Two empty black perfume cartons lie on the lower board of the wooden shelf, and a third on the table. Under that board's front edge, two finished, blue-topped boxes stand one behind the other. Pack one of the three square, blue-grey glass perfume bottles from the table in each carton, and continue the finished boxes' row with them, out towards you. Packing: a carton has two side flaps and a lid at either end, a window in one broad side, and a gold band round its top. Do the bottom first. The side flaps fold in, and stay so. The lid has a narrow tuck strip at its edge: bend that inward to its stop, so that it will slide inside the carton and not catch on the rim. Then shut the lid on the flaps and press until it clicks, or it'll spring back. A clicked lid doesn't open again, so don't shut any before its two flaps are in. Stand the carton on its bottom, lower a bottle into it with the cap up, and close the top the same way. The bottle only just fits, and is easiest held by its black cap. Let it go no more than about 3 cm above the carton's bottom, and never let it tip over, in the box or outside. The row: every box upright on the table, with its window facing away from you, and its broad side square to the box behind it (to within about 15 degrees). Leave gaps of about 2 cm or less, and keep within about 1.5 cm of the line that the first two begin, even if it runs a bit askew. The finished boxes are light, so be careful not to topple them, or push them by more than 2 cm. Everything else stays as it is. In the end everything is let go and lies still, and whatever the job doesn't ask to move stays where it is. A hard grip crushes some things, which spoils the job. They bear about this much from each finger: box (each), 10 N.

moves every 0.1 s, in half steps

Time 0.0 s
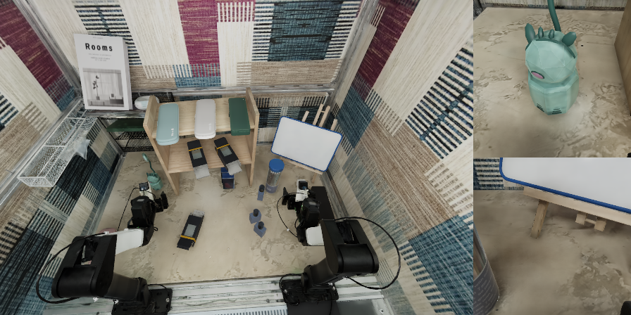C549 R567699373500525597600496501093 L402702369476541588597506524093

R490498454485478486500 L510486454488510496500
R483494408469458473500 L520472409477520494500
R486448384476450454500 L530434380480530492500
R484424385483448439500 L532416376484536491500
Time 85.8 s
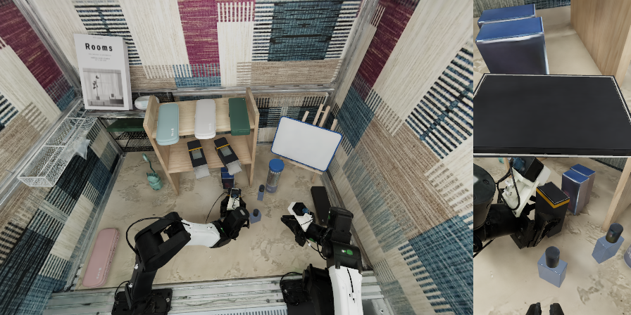C549 R541673326430541558564500577007 L496705366501534594600507496061

L482454512519474482500
L487458509515482487500
L491464508512486489500
L496468508510490490500
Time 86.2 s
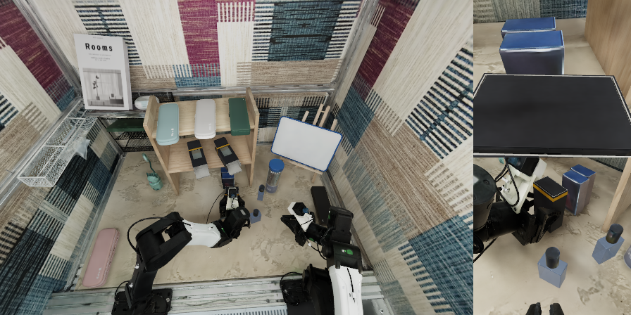C549 R540673326430541558564500577007 L494703366496530595600504503061

L499472506509492492500
L503476505505496494500
L505482504505498497500
L504488502
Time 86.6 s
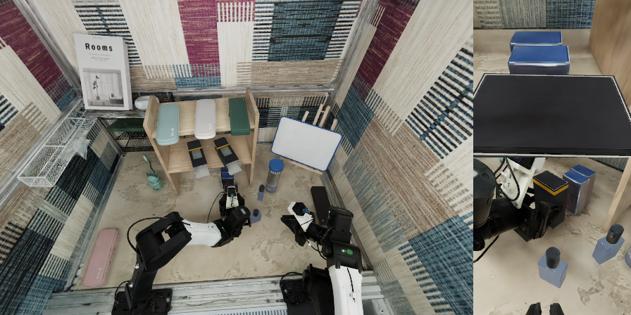C549 R540673326430541558564500577007 L493701367493527596600501507061

L502494499
L502496499
hold
hold
L498512511500502500500
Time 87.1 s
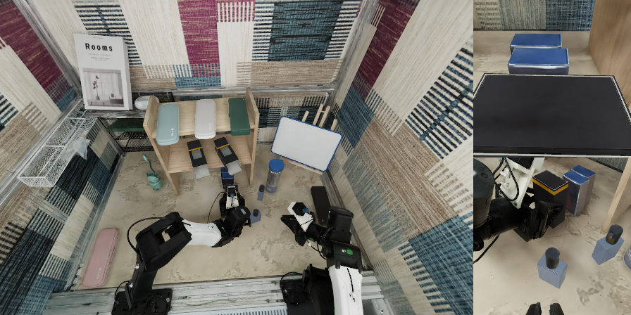C549 R540672327430540558564499577007 L494700367493526596600500507061

L497526524
L493536536
L493550543
L492552534495504503500
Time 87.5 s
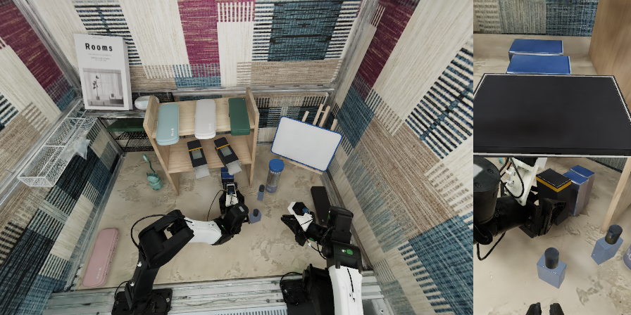C549 R541672327430541559564499577007 L493701371493525597600498508061

L497542534495504503500
L503530532495506503500
L504526531497504502500
L500532529495504503500
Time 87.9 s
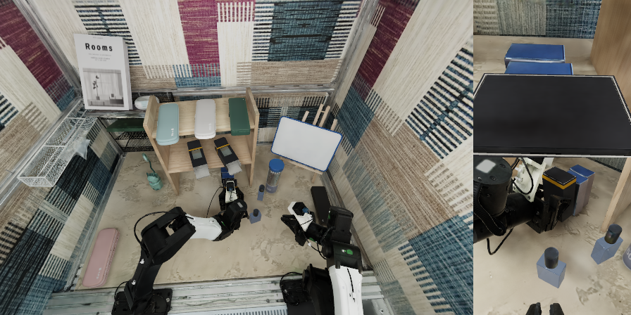C549 R541673327430541559564499577007 L493701376493524597600497508061

L498540526495504506500
L500542524495504506500
L501540519495504506500
L500542514495504503500
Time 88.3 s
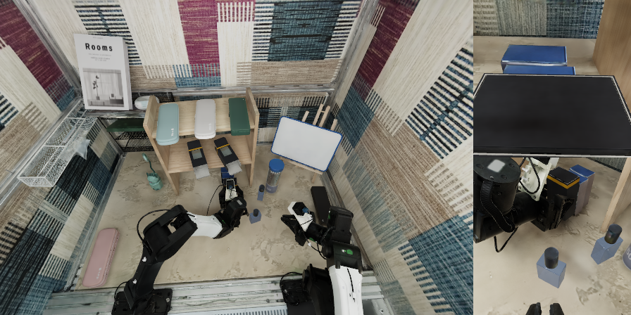C549 R541673327430541559564499577007 L492703378493524597600498508061

L499544513495504503500
L499548513493504505500
L498546511493504505500
L498540508493502505500
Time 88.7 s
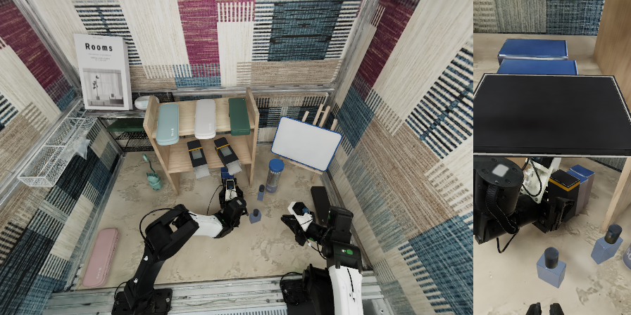C549 R541673327430541559564499577007 L492705379493525597600498507061

L500534507495504503500
L500534507495502503500
L499536506495502503500
L499536506496502505500
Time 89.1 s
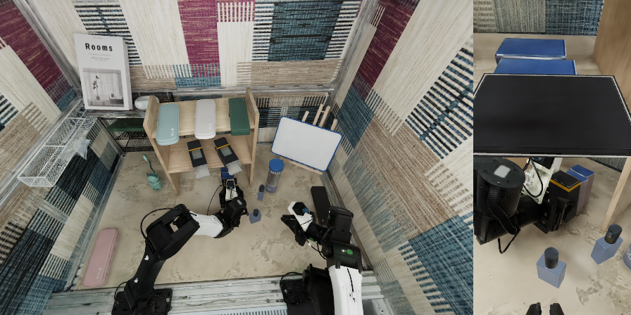C549 R541673327430541559564499577007 L493706379493525597600498507061

L498532504495502503500
L498518504
hold
hold
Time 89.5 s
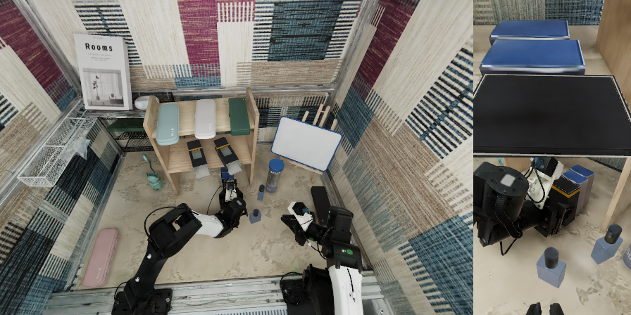C549 R541673327430541559564499577007 L492709380494527596600500506061

hold
hold
hold
R500500500498500501540 L500498500500500500514
R500500500500500500540 L500498500500500500514
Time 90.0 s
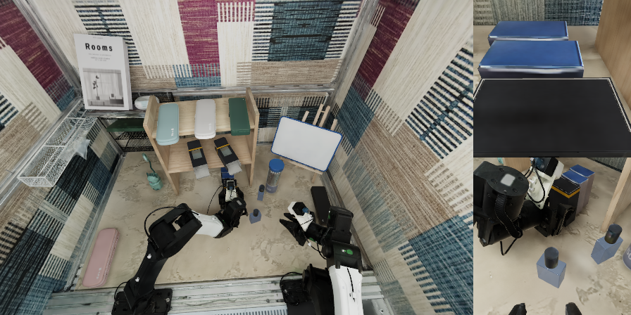C549 R541673327430541559564499577036 L492709380494527596600500506070

R499500498500500500540 L499498498500500500509
R499500498500500500529
R501500497500500500520
R502500499500500500506
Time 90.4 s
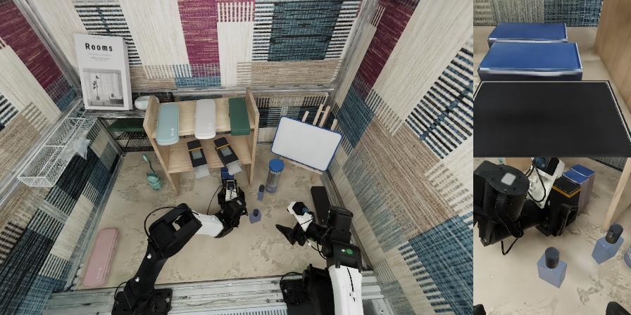C549 R540673327430541558564500577075 L493709380494527596600500506074

hold
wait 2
L496498473499500503500
L495492450498498504500
L490488432497496507500
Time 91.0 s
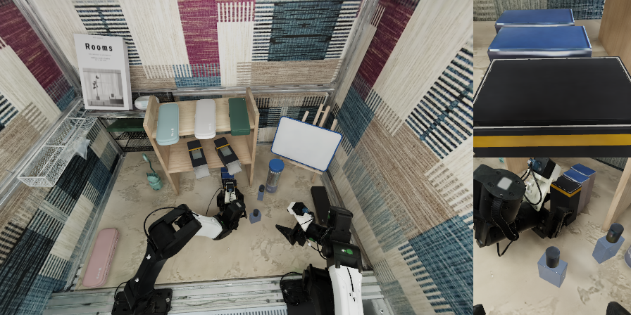C549 R540673326430541558564500577075 L491711376493528596600502506075

L494474424499494506500
L497458403497496509500
L494454385492498513500
L480446368480510516500
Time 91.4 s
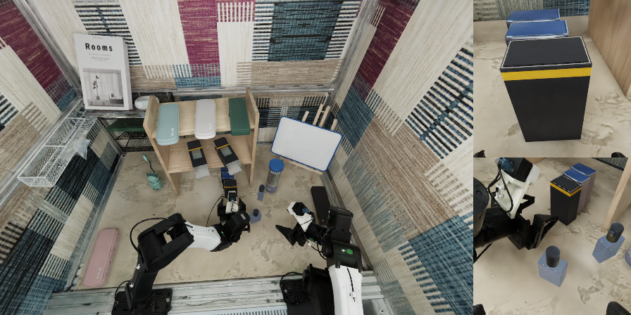C549 R541673326430541558564500577075 L494704361496530595600505502075

L466442366470518516500
L420446383454528522500
L392458399439538525500
L371476407436552527500
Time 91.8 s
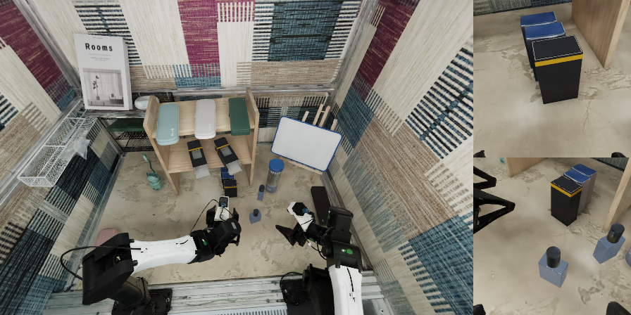C549 R540673326429541558563500577075 L484688344510545589599506486075

L368490406435564525500
R481486547505520487500 L377502398445578516500
R464472595512540475500 L391502390454588507500
R433456621518548480500 L407500372472596490500
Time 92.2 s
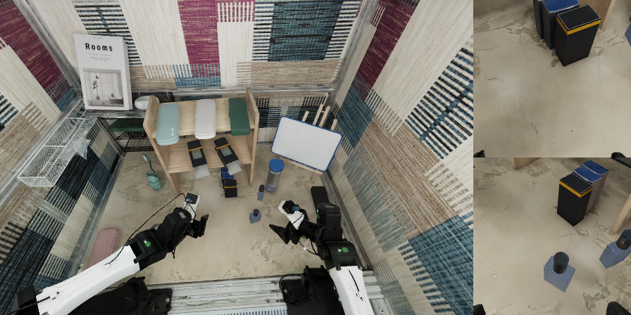C549 R532673329431547555560495580075 L460678335533559573592499460075

R437442645523566494500 L422492357484604477500
R443434653526578514500 L397486392515582483500
R440424646534576528500 L372472430539558490500
R433428628533568538500 L418484452534548493500
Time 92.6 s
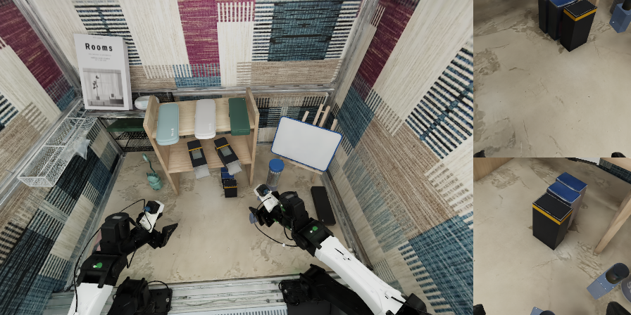C549 R517674346446549569575490566075 L434674327547552571584497446075

R428436617531560545500 L480486453527548494500
R435422617529550543500 L538484457520552491500
R440404621527540540500 L554486465512544489500
R465402590525530534500 L536490478506526491500
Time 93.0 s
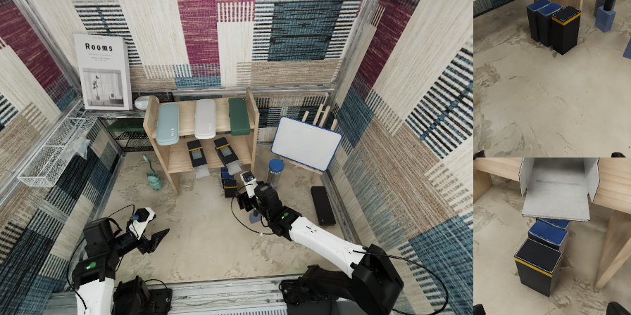C549 R505672362455540580586495550075 L433672323558545568575503434075

R485416552524520527500 L523494484502516492500
R504444519518516519500 L518498488498512494500
R508464512513512513500 L513500491498508494500
R506470508510510510500 L508500494497504495500
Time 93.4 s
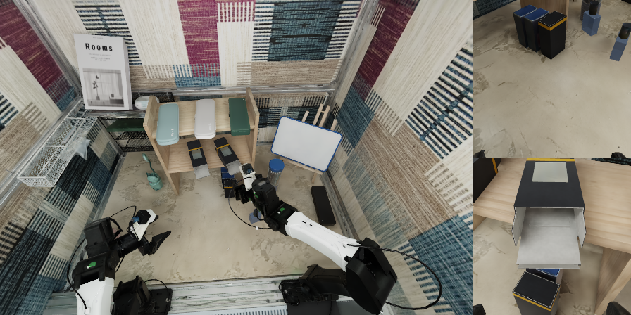C549 R504667366457533584589498546075 L435672321563543565571502430075

R505472507508508509500 L503498498
R503476505507508507500
R501482502506504505500
R500486500505502504500
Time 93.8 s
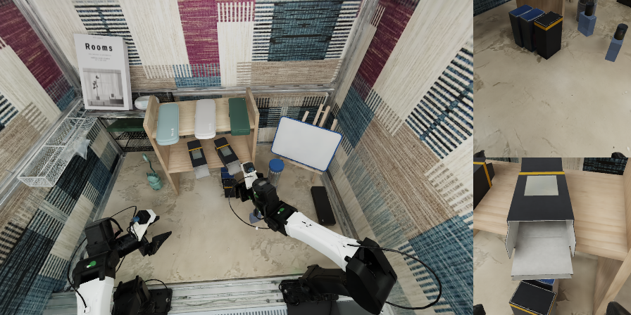C549 R504664367459529586590499543075 L436672321564543564571500429075

R499492498
R501496497
R499500496
hold
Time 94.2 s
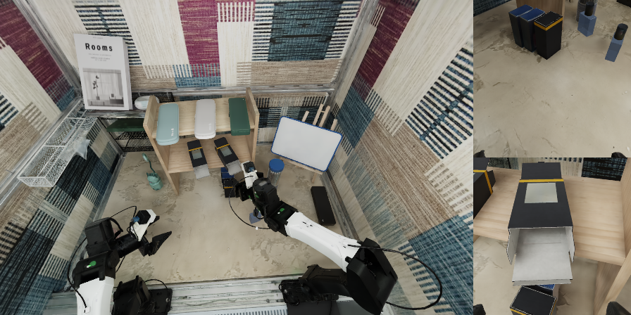C549 R504663367459528587590500543075 L436672321564543564571500429075

R501504497
R501506497
R501506497
R501506497
R500506500
R500508500
R500508500
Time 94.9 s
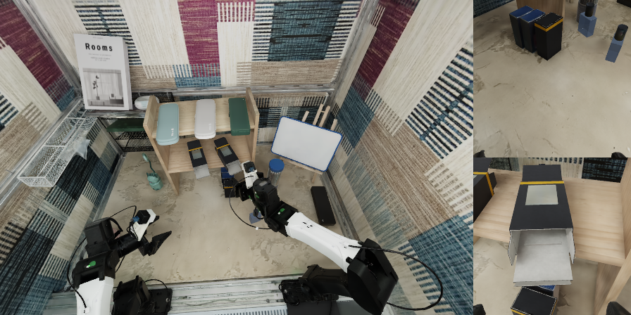C549 R504663367459527587590500543075 L436672321564543564571500429075

R490510514499498498517
R480512531499496498517
R474516547501496497509
R472512558
